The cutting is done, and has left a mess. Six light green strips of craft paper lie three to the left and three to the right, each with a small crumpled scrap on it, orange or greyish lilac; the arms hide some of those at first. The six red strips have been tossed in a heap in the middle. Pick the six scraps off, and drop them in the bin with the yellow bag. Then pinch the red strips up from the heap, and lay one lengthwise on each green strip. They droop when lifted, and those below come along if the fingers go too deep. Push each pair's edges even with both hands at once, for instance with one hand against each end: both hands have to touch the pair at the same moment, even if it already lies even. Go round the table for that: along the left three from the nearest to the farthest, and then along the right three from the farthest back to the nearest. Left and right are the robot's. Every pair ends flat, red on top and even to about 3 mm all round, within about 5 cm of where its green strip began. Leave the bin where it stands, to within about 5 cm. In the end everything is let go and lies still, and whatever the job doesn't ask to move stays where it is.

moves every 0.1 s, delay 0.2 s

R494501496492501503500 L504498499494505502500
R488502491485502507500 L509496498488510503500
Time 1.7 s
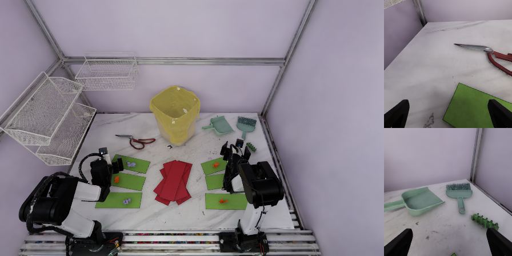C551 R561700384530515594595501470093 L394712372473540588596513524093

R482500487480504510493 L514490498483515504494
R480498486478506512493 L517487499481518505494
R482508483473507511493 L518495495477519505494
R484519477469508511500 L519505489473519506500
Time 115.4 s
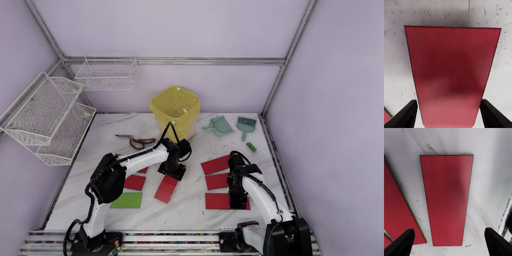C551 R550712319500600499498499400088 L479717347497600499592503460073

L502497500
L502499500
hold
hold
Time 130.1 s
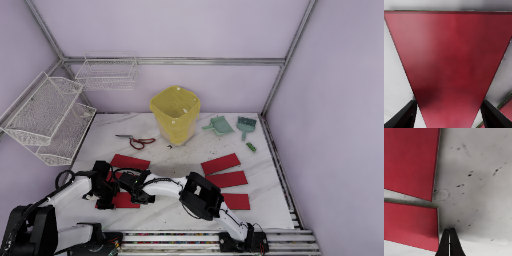C551 R444726321481598508598519502000 L412726321514599500501500600074

R492500499
R492501499
R493500500
R495500500
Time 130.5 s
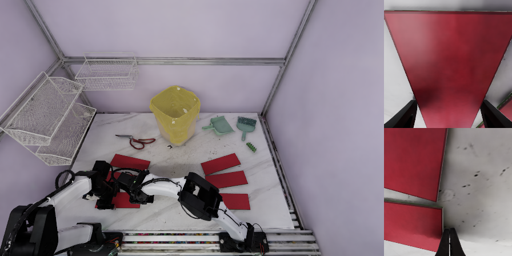C551 R443726321481598508598519502000 L412726321514599500501500600074

R496500500
R497501500
R497500500
R497501500
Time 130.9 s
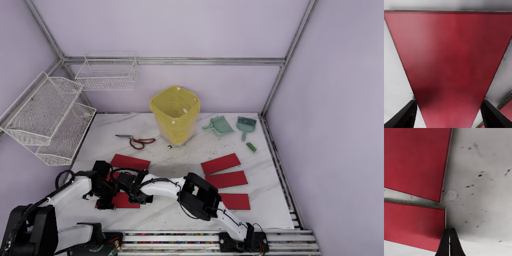C551 R442726321481598508598519502000 L412726321514599500501500600074

R497501500
R497500500
R497500500
R497500500
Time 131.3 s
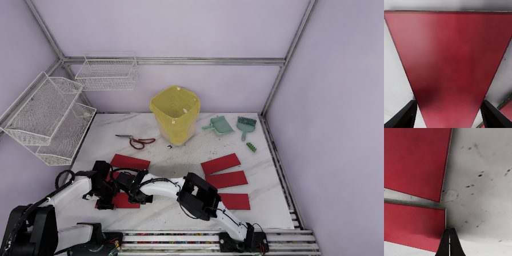C551 R442726321482598507598518502000 L412726321514599500501500600074

R497501500
R497500500
R497500500
R498500500
R498500499
R498500499
R498500500
R498500500
R498500500
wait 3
R504496500
R510491500
R512484500 L500500501501500499516
R515477500 L500500501501500499516
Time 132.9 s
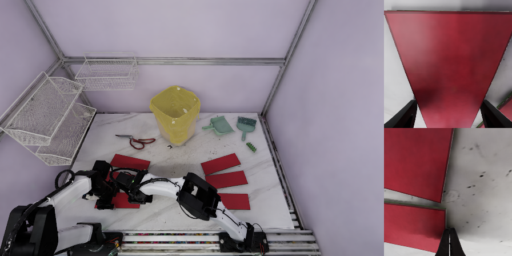C551 R442726321482598507598518502000 L412726321514599500501500600074

R515469500 L500499502502500500510
R516463500 L500498502
R516461506500502498500 L500492506506500499500
R514459513500504499500 L500486509510500499500
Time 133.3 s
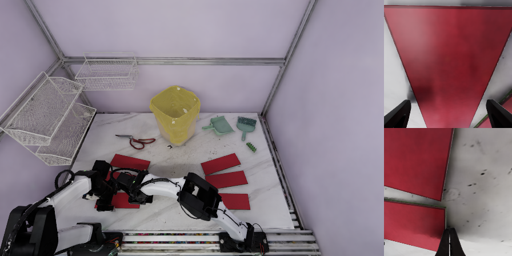C551 R442726321481598507598519502000 L412726322515599500500499600089

R511461522501507500500 L501473509509500499500
R512468529501509500500 L501464506505500499500
R514475531500509499500 L500475512499503500500
R514481529500508498500 L499492517494507501500
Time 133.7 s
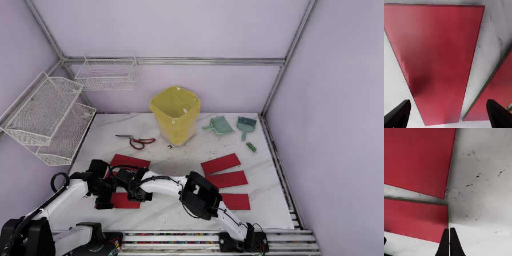C551 R442721325479598507598521498000 L412718325516598511500488599089

R514487525499507496500 L498505521491508502500
R515493521499506495500 L498508525492508502500
R516495518498506495500 L498504529495507502500
R516495517498507495500 L497501532498506502500
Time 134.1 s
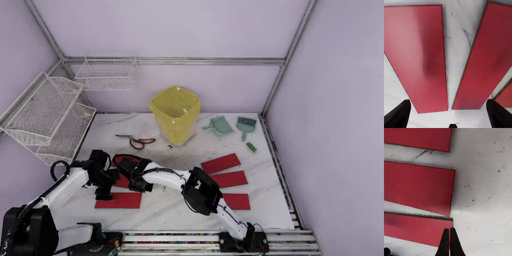C551 R441718334478597509597523492000 L413716333516599504506495600089

R515492515499507496500 L497505530496507502500
R514491513499506496500 L497508525495508502500
R515491510499505496500 L496509519495508502500
R514491507499504496500 L496507508496506502500
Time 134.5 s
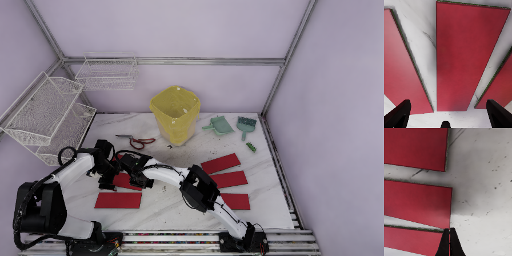C551 R442720338479597510597522487000 L413715343516599503512496599089

R515495505499503496500 L496510500496504502500
R515498503499503496500 L496513495496502502500
R514501503499502496500 L496516495496501502500
R514503503499502496500 L496517495497500502500
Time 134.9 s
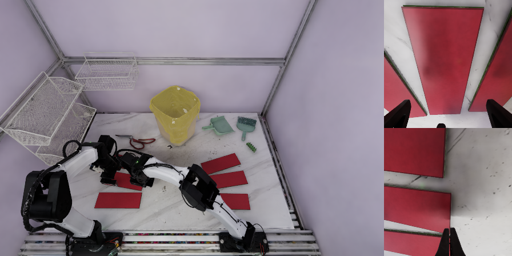C551 R442720339479597510596522486000 L413717348516599500517497598089

R515506502499502496500 L496518495497500502500
R516507502499502495500 L496519493497500502500
R516506501499502495500 L496519494497500502500
R515503502499502496500 L496517493497500502500
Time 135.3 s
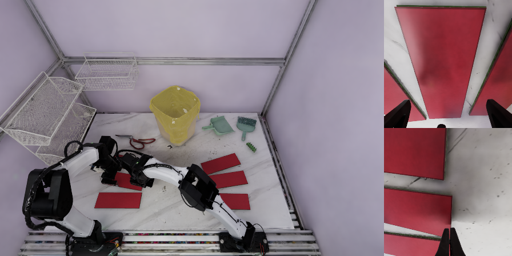C551 R441722339479597510596523485000 L413719348516599500518497598089

R516500502499502496500 L497514494497500502500
R516497502499502496500 L497511494496500502500
R515496502499502496500 L497510493496500502500
R516495502499502496500 L497510493496500502500
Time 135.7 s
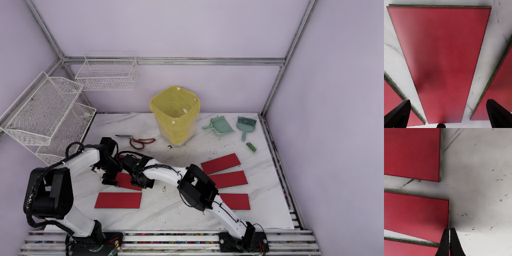C551 R441725339479597510596522485000 L413721348516599501518496598089

R516496502499502496500 L497509493496500502500
R515495501499502496500 L497508493497500502500
R511493500500501497500 L497506494
R506491500 L498503497
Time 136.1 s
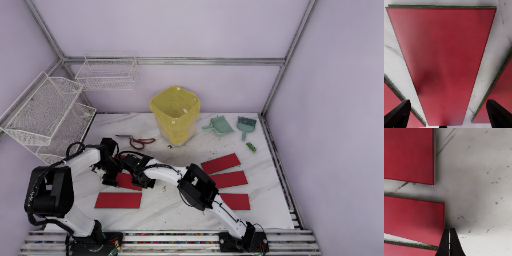C551 R444726340481598509597520484000 L413723347515599498518499598089

R502490500
R501490500
R500490501
R498491502
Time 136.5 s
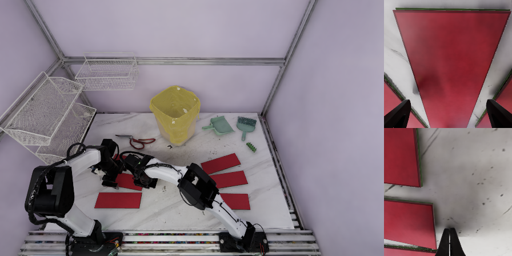C551 R446726339484598508597517483000 L413724347514599498518500598089

R497494502
R498498501
R498500501
R498500501
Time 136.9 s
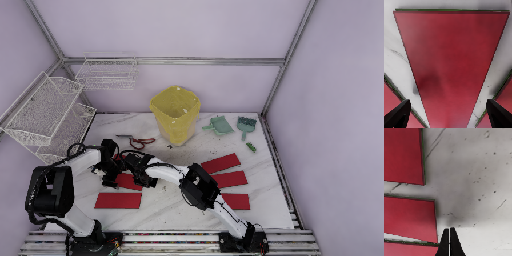C551 R446724340483598509597518483000 L413724347514599498518500598089

R498500501
R498500501
R498500501
R498500501
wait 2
R498500500
R497503501 L500502500
R497505502 L500505500
R496508502 L500507500
R496511502 L499509499
R497512501 L499507499
R498512501 L500504500
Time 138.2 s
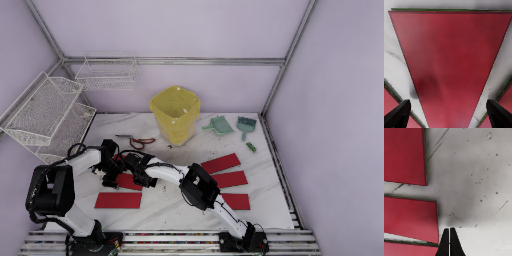C551 R445724340482598510597519483000 L412725347514599497518500598089

R499512500
R500512500
R500512500
R500512500
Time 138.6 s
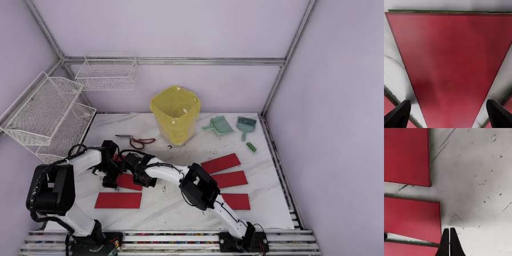C551 R445723341481598511596521484000 L412726346514599497518500598089

R501513500
R502512499
R502508499
R501503499
hold
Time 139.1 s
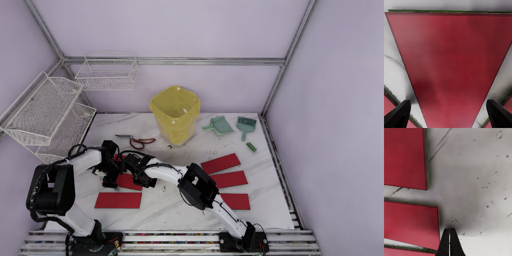C551 R445726341482598510597519483000 L412726346514599497518500598089

hold
R499500500 L500501499500500500482
R498500500 L500501499500500500482
R496500500 L499500499500500500490
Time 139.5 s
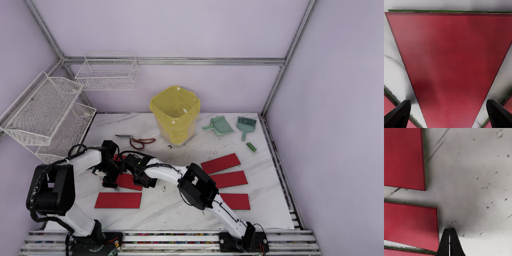C551 R445726341482598510597519483000 L412726347514599498518500598082

R495500501
R496501500
R497501499 L500499499
R498500498 L500499498
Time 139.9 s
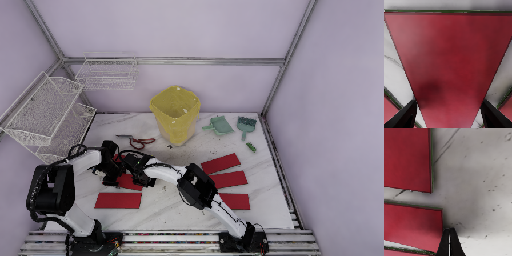C551 R443726342481598510597520484000 L412726346514599498518500598074

R496500499 L500499499
R496500499
R497501499
R497500499
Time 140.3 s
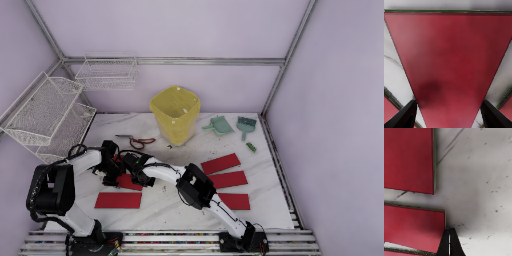C551 R443726342483598509597518483000 L412726346514599498518500598074

R496500499
R496500499
R496500499
R497500499
R497500499
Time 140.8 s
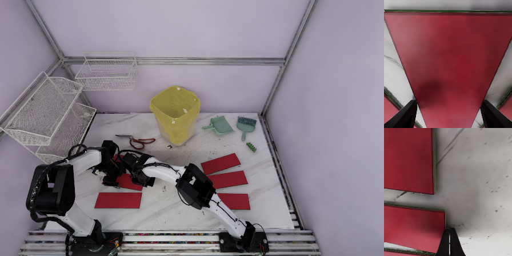C551 R443726342483598509597518483000 L412726346514599498518500598074

R497500499
R497500499
R497500499
R497500499
R497500499
